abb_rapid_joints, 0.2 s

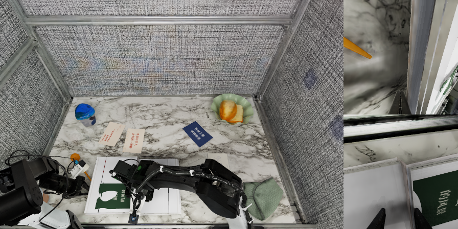R joints 69 113 82 -47 -3 -103, 141 84 56, 3 21 -98, 13 97 21, 40. L joints 31 91 37 -59 33 36, 163 294 30, 1 -64 -77, 2 -77 64, 0. Camera -124 -53 888, 64 0 -77, 0 -100 0
T_ROB_R: MoveAbsJ [68.7,112.7,82.0,-47.1,-3.1,-103.5], vmax, fine, tool0;
T_ROB_R: g_MoveTo 39.9;
T_ROB_L: MoveAbsJ [31.0,90.9,37.4,-59.3,33.3,36.0], vmax, fine, tool0;
T_ROB_L: g_MoveTo 0.0;

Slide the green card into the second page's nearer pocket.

T_ROB_R: MoveAbsJ [69.0,114.4,83.1,-47.4,-2.9,-103.1], vmax, fine, tool0;
T_ROB_R: g_MoveTo 40.4;
